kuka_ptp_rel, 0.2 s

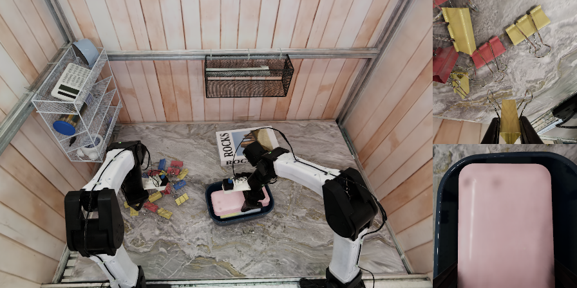R joints 32 111 81 -51 -27 -68, 295 -35 70, -13 46 -88, 98 19 -4, 87. L joints 2 100 78 -80 -6 60, 264 332 102, -21 11 -97, -84 -52 13, 20. Camera -118 60 886, 64 -1 -77, -3 -100 -1

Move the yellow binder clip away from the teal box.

R: PTP_REL {A1 0.02, A2 0.86, A3 -2.01, A4 2.95, A5 -0.01, A6 0.04}
R: GRIP(75.7)
L: PTP_REL {A1 6.28, A2 -6.52, A3 -7.03, A4 4.18, A5 3.32, A6 3.32}
L: GRIP(7.0)
